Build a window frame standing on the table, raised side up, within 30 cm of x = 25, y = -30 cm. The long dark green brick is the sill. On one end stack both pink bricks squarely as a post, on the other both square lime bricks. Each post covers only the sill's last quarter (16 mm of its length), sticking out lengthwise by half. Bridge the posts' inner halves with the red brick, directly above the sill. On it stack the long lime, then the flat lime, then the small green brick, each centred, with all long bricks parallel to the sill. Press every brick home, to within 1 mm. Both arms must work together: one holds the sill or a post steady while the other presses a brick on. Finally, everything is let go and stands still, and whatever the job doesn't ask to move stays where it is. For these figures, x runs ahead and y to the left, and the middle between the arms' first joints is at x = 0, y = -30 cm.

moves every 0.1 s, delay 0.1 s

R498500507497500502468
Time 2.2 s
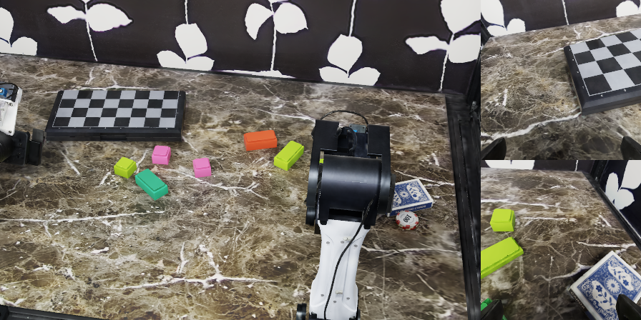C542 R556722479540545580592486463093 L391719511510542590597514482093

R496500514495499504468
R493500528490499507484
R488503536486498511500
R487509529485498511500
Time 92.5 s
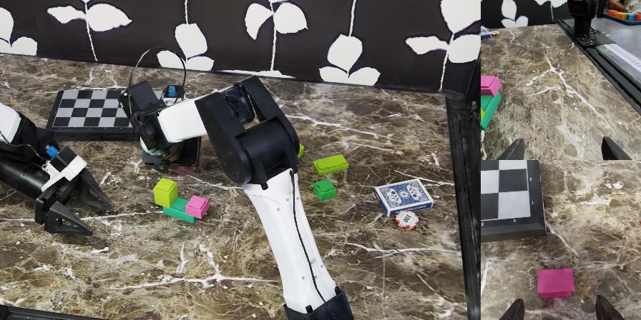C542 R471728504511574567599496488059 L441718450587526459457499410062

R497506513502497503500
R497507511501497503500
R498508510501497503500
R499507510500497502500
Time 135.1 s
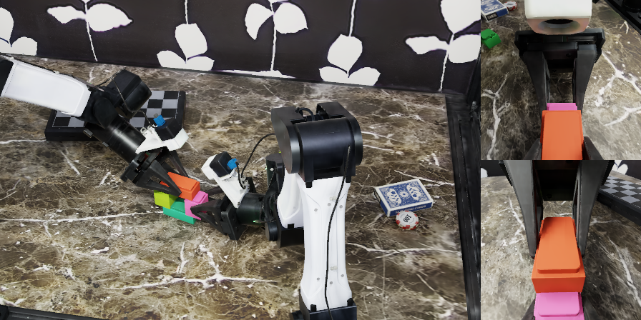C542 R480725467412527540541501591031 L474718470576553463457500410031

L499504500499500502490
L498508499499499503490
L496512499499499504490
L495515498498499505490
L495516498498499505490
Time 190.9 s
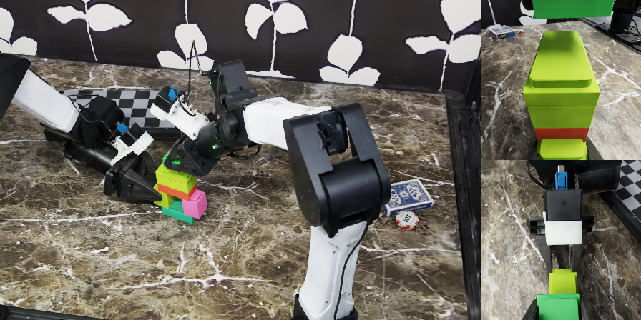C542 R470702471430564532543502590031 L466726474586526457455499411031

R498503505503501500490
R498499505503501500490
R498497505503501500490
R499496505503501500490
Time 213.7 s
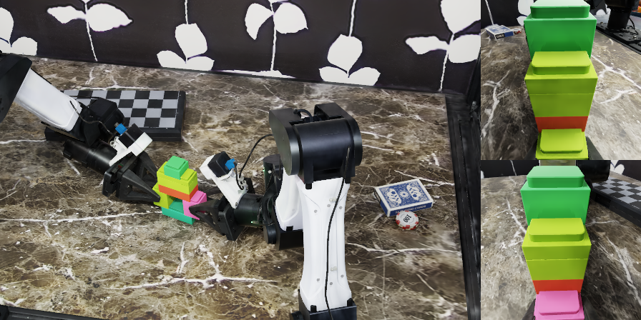C542 R479725467413527542544501590031 L465726474586525455454499411031

R508509497496502499490 L490504511501495503490
R508509497496502499490 L490504511501495503490
R508509497496502499490 L490504511501495503490
R508509497496502499490 L490505511501495503490
R506507497497502499490 L493503508501497502490
R504505498498501499490 L495502505500498501490
R502503499499500499490 L497501503
R501501500 L499500501500499500490
R501500500500500500490
L499500501
R501500500500500500514 L499500501500500500514
R501501500500500500514 L499500501500500500514
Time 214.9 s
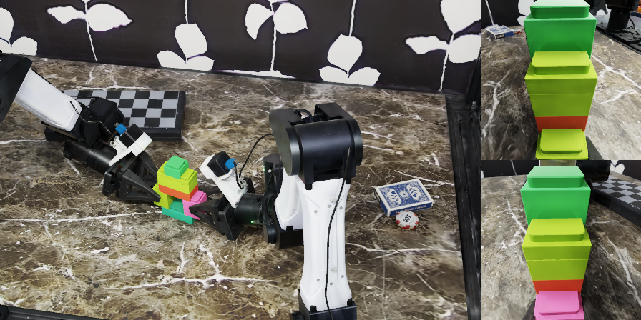C542 R479725467413527542543501590031 L465726474586525455454499411031

R501501500500500500512 L499500501500499500513
R497495502503499500500 L503499494
R495493503504498501500 L507499489500503500500
R496493503504498501500 L506499489499503500500
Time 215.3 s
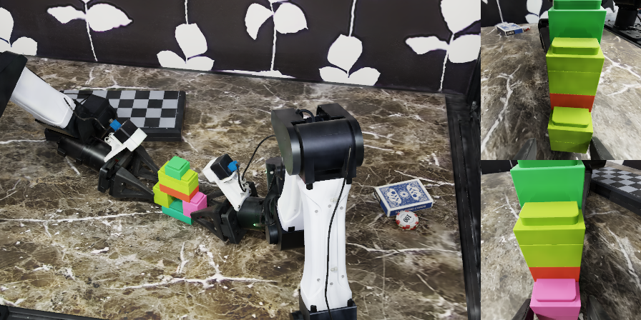C542 R480727466414530542545504589043 L463726477587526459457500410044

R501491502504499501520 L500497494499502500520
R506490500504499501520 L492495500499501500520
R517485493504499501510 L481491509499500500510
R527482486 L473486518
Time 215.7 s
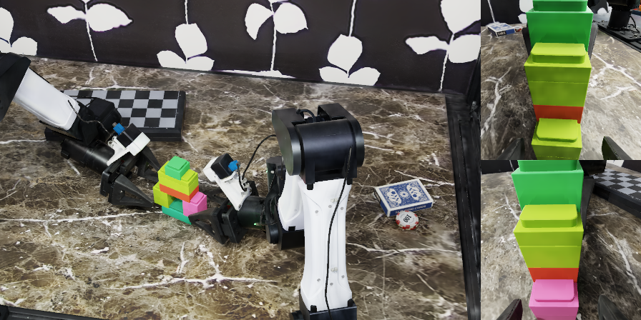C542 R482725466414528543545502589062 L463726475586526456455499411063

R521487484 L477489515
R517490481498497501500 L478492511498500501500
R515495480495496501500 L482494507497500502500
R517494478494497501500 L484493511497500502500
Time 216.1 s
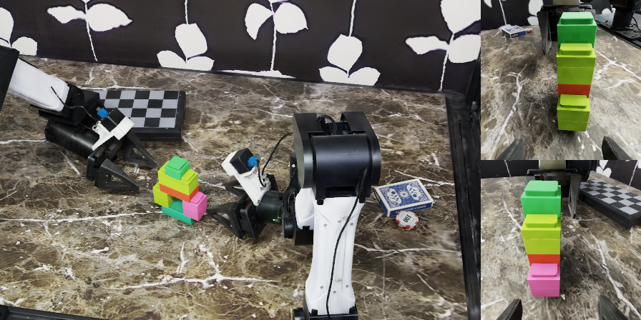C542 R490720464415527545547499588062 L457722483587527458456501410063

R516494481495497501500 L484493512
R510498480494497501500 L485494510497499502500
R505502482494496501500 L489497504497500502500
R503502484494497501517 L491497502497500502517
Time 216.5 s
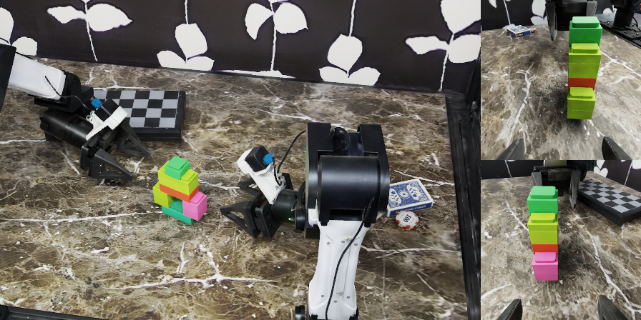C542 R496717461416528546548500588062 L453720487587527459457501410063

R504501486495497502517 L493497504497500501517
R505498488496498502510 L492497507498499501509
R505497489497498502500 L492497508
R504496489498498502500 L491497507
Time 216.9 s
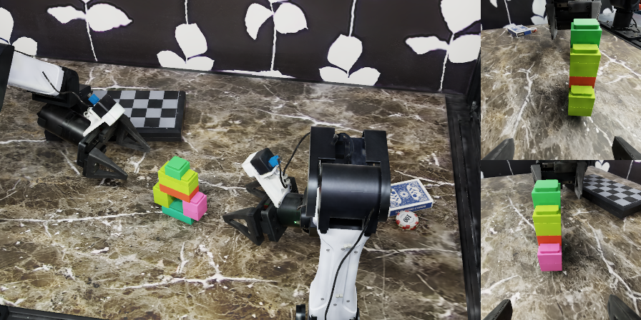C542 R498717459416530545548502588079 L452719489587528460458501409080

R503496490498497502500 L493498506497499501500
R501497492498497502500 L494499503497499501500
R499497494498497502500 L495500501497500501500
R498496496499497502500 L496500500
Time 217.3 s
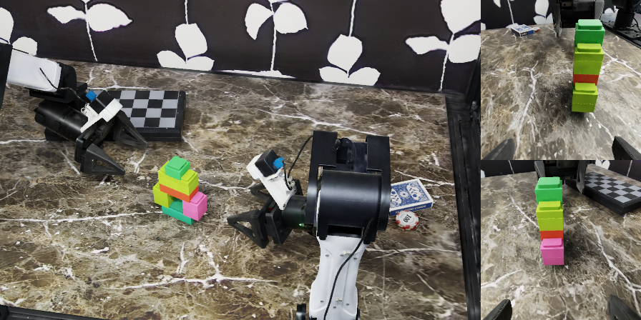C542 R499718457416531544547504588079 L451719490587528460458501409080

R498494498500498502500 L496500501
R498494499501498502500 L496500500
R498493499501498502500 L497500501
R499495499 L497500501
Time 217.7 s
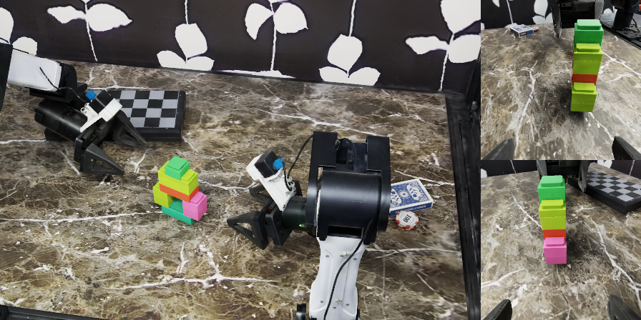C542 R499717457415530543547504588079 L450719490587528459458500409080

R499496499
hold
hold
hold
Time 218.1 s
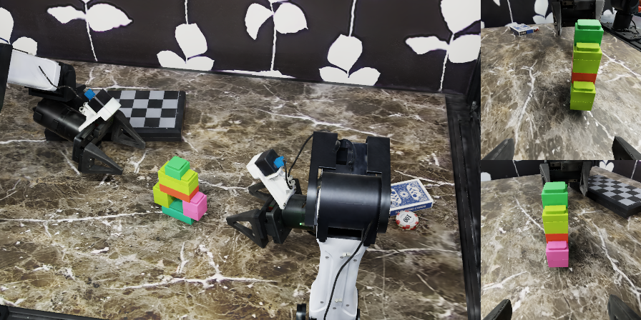C542 R499716456414529542545504589079 L450719490587528459458499409080

hold
hold
hold
hold
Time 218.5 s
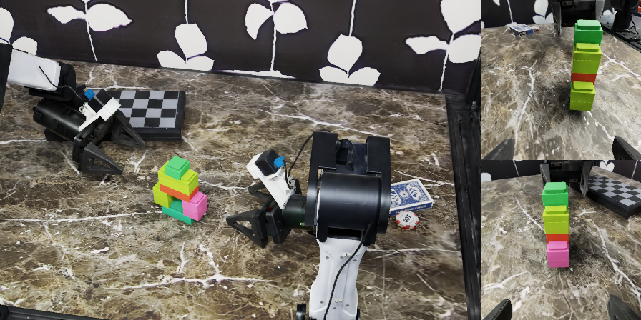C542 R499716456414529542545504589079 L450718490587528459458499409080

hold
hold
hold
hold
